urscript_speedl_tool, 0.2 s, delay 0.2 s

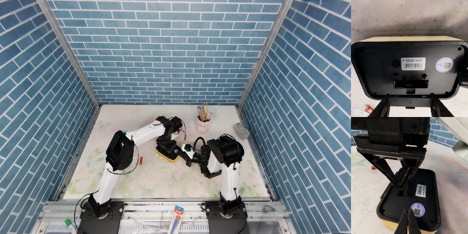R 32 845 430, -90 21 38, 39 -2 92, 0. L -44 828 452, -1 100 -1, 82 0 -58, 52. Camera 899, 1 76 65, 100 -1 0

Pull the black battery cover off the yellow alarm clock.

speedl(in_tool([0.002, 0.000, 0.000, 0.00, 0.00, 0.00]), a=5) # right
rq_move(255) # right
speedl(in_tool([0.001, -0.002, 0.001, 0.00, 0.00, 0.00]), a=5) # left
rq_move(125) # left
